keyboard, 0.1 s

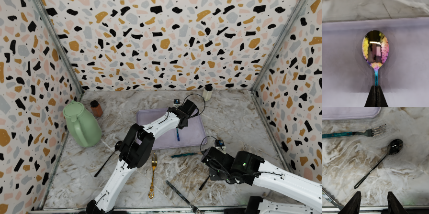R 238 746 275, 4 92 38, 100 -5 2, 39. L 88 839 584, -3 84 54, 100 -1 7, 4. Camera 875, 0 77 64, 100 0 0

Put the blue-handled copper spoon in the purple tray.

R> w1 L> f3 x4
